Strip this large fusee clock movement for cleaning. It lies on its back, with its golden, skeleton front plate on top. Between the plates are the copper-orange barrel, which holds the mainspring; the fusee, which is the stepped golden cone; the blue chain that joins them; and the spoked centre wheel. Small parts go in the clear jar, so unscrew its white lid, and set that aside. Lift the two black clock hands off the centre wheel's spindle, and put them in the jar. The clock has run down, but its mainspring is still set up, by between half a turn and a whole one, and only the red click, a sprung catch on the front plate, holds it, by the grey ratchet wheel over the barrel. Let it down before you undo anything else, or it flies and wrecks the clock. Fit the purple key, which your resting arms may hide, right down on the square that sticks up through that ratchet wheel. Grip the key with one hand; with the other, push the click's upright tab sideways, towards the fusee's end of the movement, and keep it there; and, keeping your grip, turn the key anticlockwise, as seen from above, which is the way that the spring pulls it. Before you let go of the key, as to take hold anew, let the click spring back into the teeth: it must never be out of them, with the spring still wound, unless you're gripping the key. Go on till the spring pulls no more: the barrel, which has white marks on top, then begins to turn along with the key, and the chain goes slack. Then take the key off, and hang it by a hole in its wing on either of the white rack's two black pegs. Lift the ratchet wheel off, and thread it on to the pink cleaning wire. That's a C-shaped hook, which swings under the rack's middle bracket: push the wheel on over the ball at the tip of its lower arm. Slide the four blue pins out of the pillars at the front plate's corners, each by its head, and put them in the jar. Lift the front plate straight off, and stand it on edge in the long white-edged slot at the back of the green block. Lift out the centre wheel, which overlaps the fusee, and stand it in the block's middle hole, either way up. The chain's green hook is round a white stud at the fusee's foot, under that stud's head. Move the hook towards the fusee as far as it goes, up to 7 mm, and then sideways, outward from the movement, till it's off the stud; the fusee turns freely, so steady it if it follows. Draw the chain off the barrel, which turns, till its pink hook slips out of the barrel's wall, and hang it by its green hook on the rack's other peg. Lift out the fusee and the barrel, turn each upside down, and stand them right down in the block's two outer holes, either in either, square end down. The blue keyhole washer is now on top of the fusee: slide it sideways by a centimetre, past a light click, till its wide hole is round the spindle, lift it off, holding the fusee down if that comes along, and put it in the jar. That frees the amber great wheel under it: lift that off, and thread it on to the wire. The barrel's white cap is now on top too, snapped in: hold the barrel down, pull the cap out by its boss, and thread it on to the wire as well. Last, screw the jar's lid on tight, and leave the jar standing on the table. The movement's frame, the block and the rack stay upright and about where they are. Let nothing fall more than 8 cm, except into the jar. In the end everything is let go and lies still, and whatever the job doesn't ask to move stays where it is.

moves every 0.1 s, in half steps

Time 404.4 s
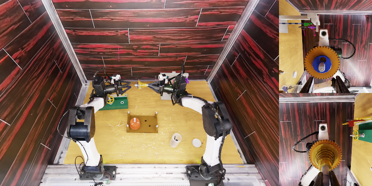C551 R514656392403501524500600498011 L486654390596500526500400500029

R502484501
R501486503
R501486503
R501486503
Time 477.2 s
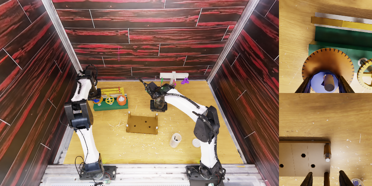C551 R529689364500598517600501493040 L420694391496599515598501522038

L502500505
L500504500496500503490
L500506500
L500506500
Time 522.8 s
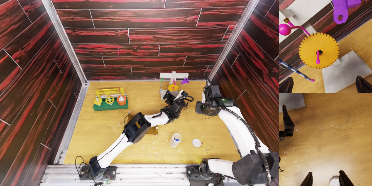C551 R591675357505589545598505479040 L559688401511516598581556482090

R416500536524468515500 L440416460500502500500
R419496535526468515500 L433434468495506506500
R419494535526468515500 L423444474492510512500
R416496533524468515500 L412450475487512516500
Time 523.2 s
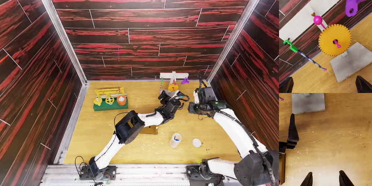C551 R580677361494585552599511493040 L548684396512522597577559476090

R434492527521474511500 L433448481492508512500
R434492529521474511508 L438448482489512512489
R429498529520472513508 L434458475486514515489
R417502530520468513500 L417470469477516522494
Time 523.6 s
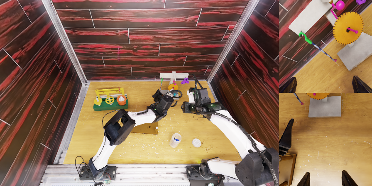C551 R571677364484580558599516506047 L538680394515531594572562468080

R434502524517474511500 L433468477485512517500
R433504526517472511507 L432464479484514514486
R427504528519470512507 L430474473479518514486
R415506530520466513500 L414480470473520518493
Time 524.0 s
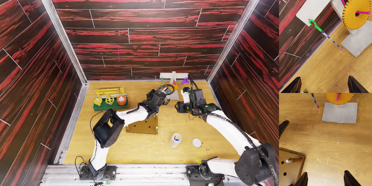C551 R562679367474575560596519518054 L526677393517541589566563458067

R432504523517472511500 L434478475480514512500
R429500524519472512508 L434476475478516511486
R424498526520470513508 L433486473474518511486
R411502529520466513500 L420492468469522513493
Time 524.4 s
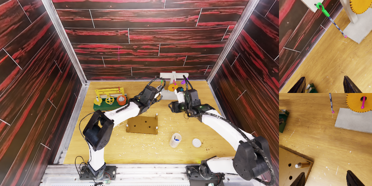C551 R553680371463570561593522531061 L515674392520552583561560448053

R405506528522462514507 L405488474467520508486
R404504529523462516507 L406490472466522505486
R408500527523462516500 L416494471465524502493
R405498528525462517508 L425498471464524500500
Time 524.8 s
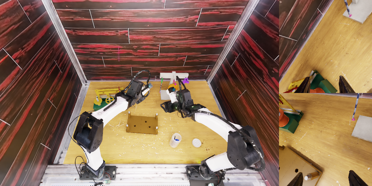C551 R541684375451564559586524546070 L498676393522567571557550435040

R401496526528460516508 L430494475467526494500
R404492525528460516500 L435488478471524492500
R401490526528460516507 L436494481472524485500
R400482528529460517507 L439502482471524483500
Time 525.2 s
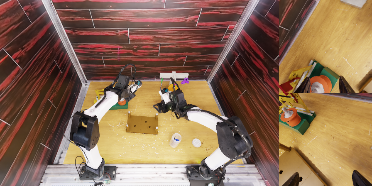C551 R529689378439558554576524560080 L484677394529576558556536426040

R400474529530462520500 L446512486472524481500
R400472529532460521500 L451530491471524478500
R399476527532458521500 L455544491470522476500
R402478524530460520500 L462544492473522475500
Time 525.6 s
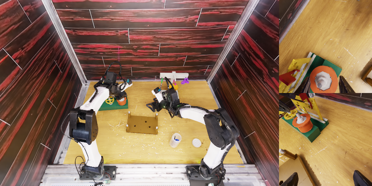C551 R517691383427548549564523573082 L471682396539580546556519419040

R400482520530458520500 L468538493477520475500
R396482519530458520500 L476530494483518476500
R404482516529460517500 L486522493487516478500
R405486514529460517500 L496512491491514482500
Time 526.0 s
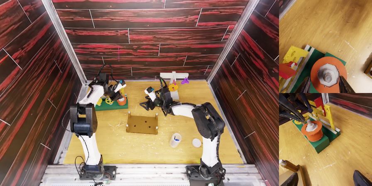C551 R504692388417539540550519584082 L464690398548580537555505417040

R403490513529458517500 L503504490494512486500
R410492513527460518500 L508498488497512487500
R408498509525460517500 L510494489498510490500
R412500505524460515500 L510492489499508493500
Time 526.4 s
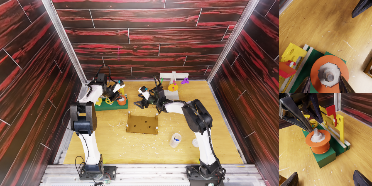C551 R492694392409530530535513593082 L463691398552578534554501416040

R415498504524460515500 L510492489498508495500
R438498493519468512500 L510492489500508496500
R449500490515472510500 L510492489500508496500
R455502491513476509500 L511494488499506497500
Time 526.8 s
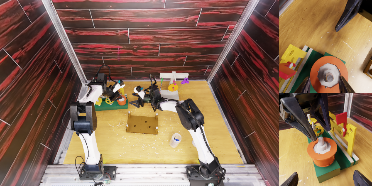C551 R484695395405524521523508597082 L464691398553578534552501415040

R453502496513476509500 L508494488
R455506491512478508500 L506494492
R462508487511480505500 L505494494
R467510485509482505500 L505494496
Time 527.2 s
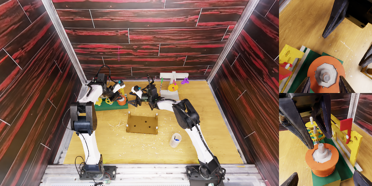C551 R479695396403520516517504599082 L464691397554577532551500414040

R468508488509482505500 L504494497
R470510489506484505500 L501494498
R470514489504484505500 L500494500
R476514485504486502500 L500494500
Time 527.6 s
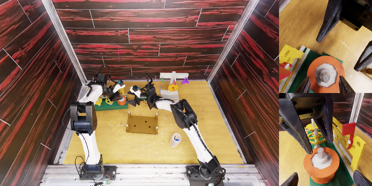C551 R476695397402518512513501599082 L464691397555577532551499414040

R480512486504488502500 L501494498
R484510483502490501500 L500496500
R486510484502490501500 L500496500
R486512484502490501500 L500496500
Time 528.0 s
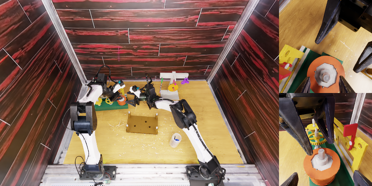C551 R475695397402517511511500599082 L464691397555577532551500414040

R486512484500490500500 L498496499
R489512486500492500500 L498496499
R494508490
R497502496
